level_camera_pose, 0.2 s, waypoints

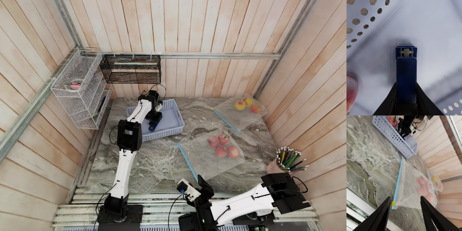R 107 745 222, -12 42 90, 63 -67 39, 59. L -115 844 645, 8 98 19, 91 0 -40, 31. Camera 882, 1 77 63, 100 -1 0
R527686306488542590563433539059 L471711411508598519591500460031

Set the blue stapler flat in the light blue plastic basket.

R527686306488542590563433539060 L471712411508598518591500459021
